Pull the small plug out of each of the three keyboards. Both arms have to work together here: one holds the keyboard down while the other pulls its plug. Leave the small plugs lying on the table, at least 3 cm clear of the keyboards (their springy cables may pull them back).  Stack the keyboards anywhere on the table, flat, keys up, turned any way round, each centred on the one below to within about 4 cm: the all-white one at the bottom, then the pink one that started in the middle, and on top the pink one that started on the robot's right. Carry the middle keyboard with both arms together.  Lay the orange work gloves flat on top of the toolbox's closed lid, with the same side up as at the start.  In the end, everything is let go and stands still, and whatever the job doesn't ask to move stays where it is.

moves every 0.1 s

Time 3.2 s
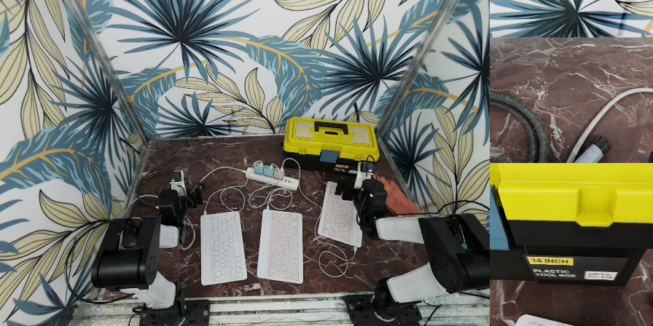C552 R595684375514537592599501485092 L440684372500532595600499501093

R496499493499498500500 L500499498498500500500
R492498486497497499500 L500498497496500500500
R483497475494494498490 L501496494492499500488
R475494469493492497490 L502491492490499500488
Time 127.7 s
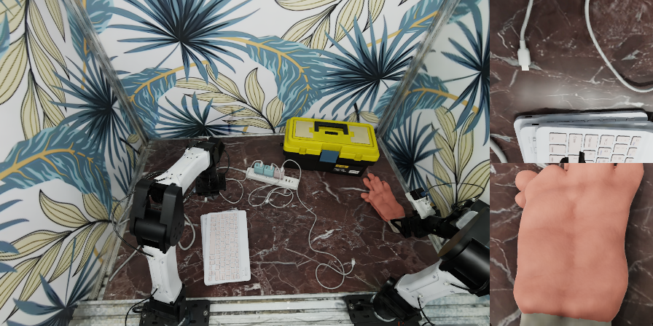C552 R634699343478576561594501533091 L466690360500600498599500512008

R494517517
R495515511
R495516508
R495516506
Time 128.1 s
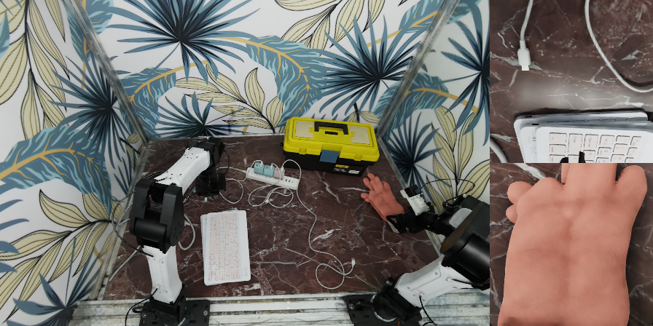C552 R633701348477574563594499535091 L466690360500600498599500512008

R494517505
R494517503
R495517502
R494519501497501500500
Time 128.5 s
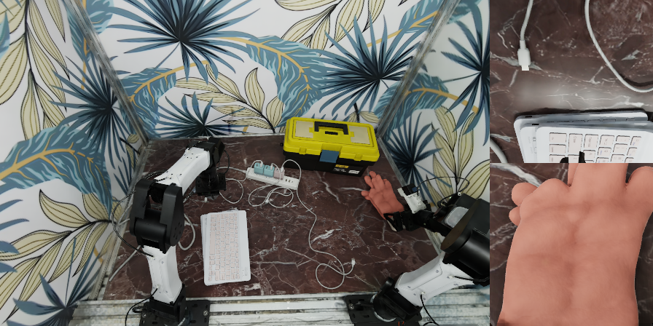C552 R632703351477573564594499535091 L466690360500600498599500512008

R494520500497501500500
R494519499496501500500
R496514499497501500500
R496510498
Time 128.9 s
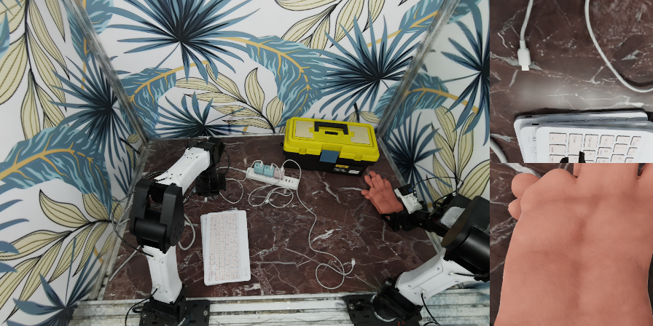C552 R632706351477574563594499534091 L466690360500600498599500512008

R496509497
R496509496
R495510496497501501500
R495510496
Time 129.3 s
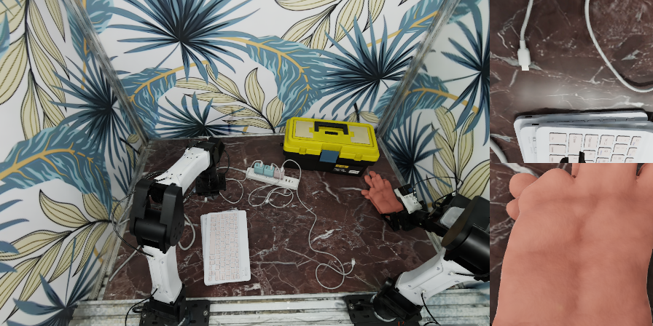C552 R631706351478574563594499534091 L466690360500600498599500512008

R496508496
R497505497
R499502499
hold
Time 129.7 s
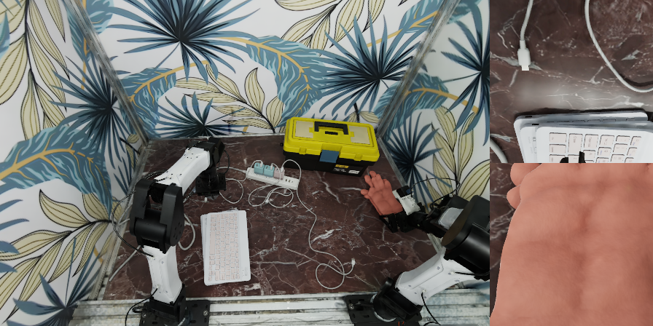C552 R631708351478575562594501533091 L466690360500600498599500512008

hold
hold
R500500500500500500460
R500500500500500500460
